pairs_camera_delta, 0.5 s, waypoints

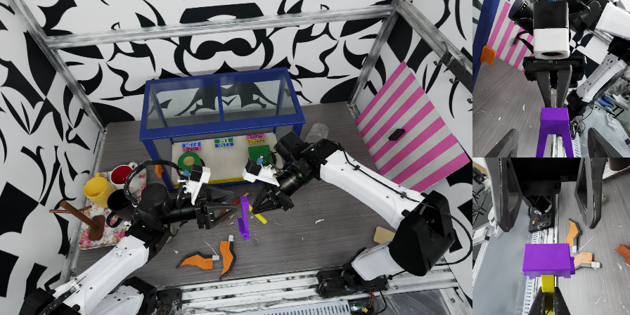R 52 136 693, -74 65 18, -13 -40 91, 9. L -15 114 675, 98 -15 10, 15 41 -90, 61. Camera 889, -3 -56 -83

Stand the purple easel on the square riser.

R: position x=+0 y=+0 z=+0 rotation rx=-0.5 ry=+0.1 rz=+0.0 grip=-9 | L: position x=-8 y=+10 z=+2 rotation rx=-1.3 ry=+0.0 rz=+1.6 grip=+1
